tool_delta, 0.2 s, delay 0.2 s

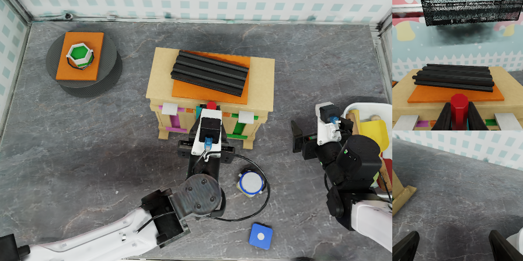R 289 650 252, -10 42 90, 97 -16 18, 88. L 25 492 209, 13 3 99, 99 3 -13, 17. Camera 729, -1 94 33, 100 1 0

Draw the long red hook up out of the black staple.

L536497497500503498483
